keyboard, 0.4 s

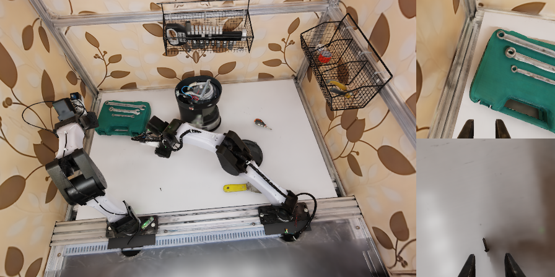R -233 918 481, -41 91 6, 19 2 98, 27. L -523 782 573, -19 71 67, 97 1 26, 19. Camera 956, -2 86 52, 100 2 0

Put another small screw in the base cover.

R> f10 L> x1
